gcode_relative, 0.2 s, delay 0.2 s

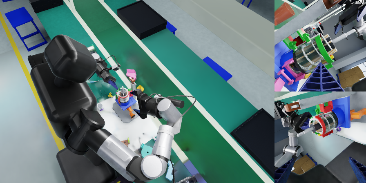R 280 -109 339, -14 79 -60, -16 -61 -77, 103. L 275 81 236, 14 -99 0, -50 -7 87, 0. Camera 26 -536 1228, 29 45 -84, 83 -55 0

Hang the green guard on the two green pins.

T1 G91 G1 X1.2 Y-4.2 Z-0.6 A1.7 B1.1 C-0.2 S103.4
